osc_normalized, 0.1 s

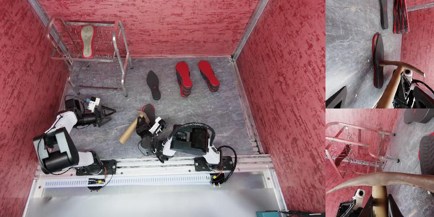R 225 75 107, 94 34 -5, 3 -22 -98, 22. L 250 230 117, 33 -83 -44, 2 -46 89, 94. Camera -148 -24 955, 46 -2 -89, -4 -100 1

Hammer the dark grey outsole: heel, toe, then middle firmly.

[0.000, -0.001, 0.139, -0.024, 0.002, 0.001, 0.94, 0.000, 0.000, 0.000, 0.000, 0.000, 0.000, -1.00]
